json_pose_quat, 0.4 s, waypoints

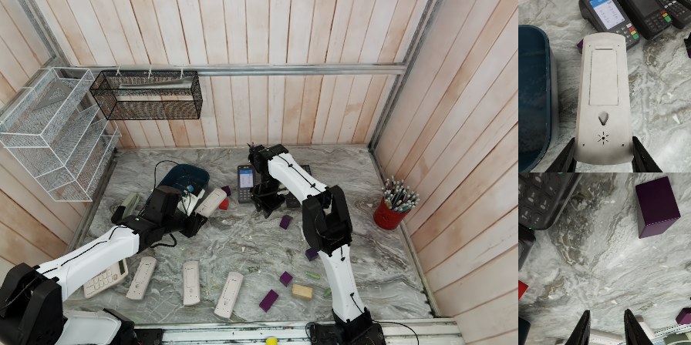R 361 -85 88, -14 15 -98, -74 -67 0, 32. L 328 123 124, 57 -40 -72, -55 -83 2, 48. Camera -138 -68 891, 64 -1 -77, -2 -100 -1
{"right": {"position": [0.361, -0.085, 0.088], "rotation": [0.040, -0.910, 0.402, 0.094], "gripper": 0.032}, "left": {"position": [0.328, 0.123, 0.124], "rotation": [0.117, 0.889, -0.264, 0.356], "gripper": 0.048}}

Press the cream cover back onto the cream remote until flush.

{"right": {"rotation": [0.040, -0.910, 0.403, 0.094]}, "left": {"position": [0.444, 0.242, 0.133], "rotation": [0.050, 0.942, -0.177, 0.281], "gripper": 0.041}}
